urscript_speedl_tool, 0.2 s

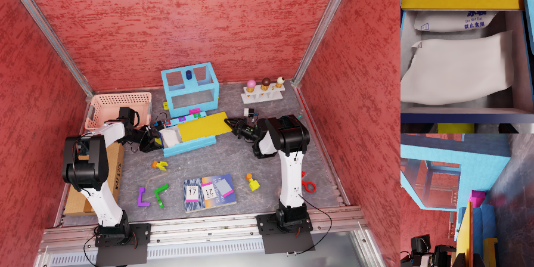R 108 833 581, -82 8 57, 13 99 6, 6. L -210 844 479, 61 77 19, 30 0 -95, 51. Camera 887, -2 85 53, 100 2 0

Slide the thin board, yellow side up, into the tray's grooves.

speedl(in_tool([-0.034, -0.006, 0.027, 0.00, 0.00, 0.00]), a=5) # right
rq_move(255) # right
speedl(in_tool([0.000, 0.000, 0.000, 0.00, 0.00, 0.00]), a=5) # left
rq_move(113) # left
